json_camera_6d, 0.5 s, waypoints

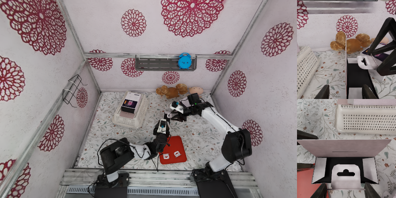R 173 117 866, -74 31 59, 21 -74 65, 50. L 98 163 842, 21 -70 68, 98 17 -13, 44. Camera 937, 0 -65 -76
{"right": {"position": [0.173, 0.117, 0.866], "rotation": [-0.636, -0.603, -0.481, 0.208, -0.735, 0.645], "gripper": 0.050}, "left": {"position": [0.098, 0.163, 0.842], "rotation": [0.027, -0.693, -0.720, 0.977, 0.169, -0.126], "gripper": 0.044}}

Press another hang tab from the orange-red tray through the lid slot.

{"right": {"position": [0.168, 0.117, 0.868], "rotation": [-0.640, -0.602, -0.478, 0.208, -0.735, 0.646], "gripper": 0.044}, "left": {"position": [0.098, 0.163, 0.842], "rotation": [0.026, -0.692, -0.721, 0.978, 0.168, -0.126], "gripper": 0.037}}
